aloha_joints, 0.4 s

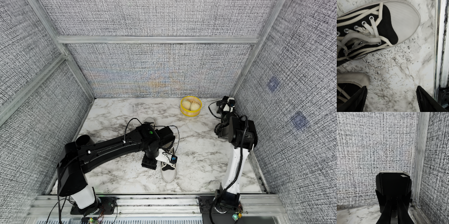R joints -16 136 66 83 -4 2, 568 -451 155, 96 -20 22, -20 -98 -1, 7. L joints -57 105 88 -74 1 47, 179 18 128, -1 1 -100, -97 25 1, 70. Camera -59 -53 800, 64 -1 -77, -1 -100 0
[-1.002, 1.834, 1.543, -1.297, 0.009, 0.819, 0.77, -0.279, 2.376, 1.154, 1.449, -0.065, 0.027, 0.07]

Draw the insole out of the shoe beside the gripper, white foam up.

[-0.950, 1.809, 1.516, -1.291, -0.009, 0.594, 0.76, -0.306, 2.100, 0.808, 1.378, -0.111, 0.024, 0.00]
